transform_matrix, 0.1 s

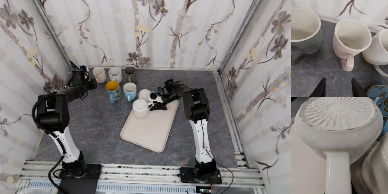R 380 -50 32, -28 81 -52, 95 29 -5, 15. L 519 339 101, 76 -4 -65, 11 -97 20, 40. Camera -142 -36 921, 56 2 -83, 4 -100 0
right matrix: -0.109 0.955 -0.277 0.380 0.513 0.293 0.807 -0.050 0.851 -0.054 -0.522 0.032; gripper: 0.015
left matrix: 0.638 0.111 0.762 0.519 0.221 -0.974 -0.043 0.339 0.738 0.196 -0.646 0.101; gripper: 0.040

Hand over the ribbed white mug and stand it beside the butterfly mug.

right matrix: 0.028 0.967 -0.251 0.371 0.489 0.206 0.848 -0.041 0.872 -0.147 -0.467 0.107; gripper: 0.000
left matrix: 0.448 0.172 0.877 0.522 0.431 -0.901 -0.044 0.293 0.783 0.398 -0.478 0.156; gripper: 0.047
